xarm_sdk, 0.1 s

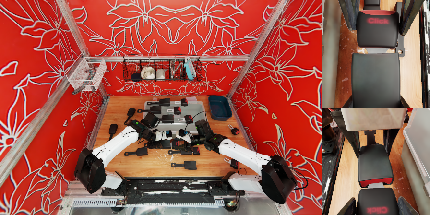R 206 -25 163, 6 87 -49, 100 -8 -2, 49. L 206 69 154, -1 -52 -85, -100 -2 2, 48. Camera -129 66 887, 65 0 -76, 0 -100 0
right.set_servo_cartesian([205.5, -24.6, 162.6, -177.8, -60.8, 83.3])
right.set_gripper_position(428)
left.set_servo_cartesian([206.0, 69.0, 153.5, 178.4, -31.4, -88.1])
left.set_gripper_position(416)

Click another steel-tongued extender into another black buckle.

right.set_servo_cartesian([205.1, -37.7, 169.4, -178.4, -62.0, 85.0])
right.set_gripper_position(58)
left.set_servo_cartesian([207.3, 62.2, 158.4, 179.0, -33.5, -89.4])
left.set_gripper_position(37)
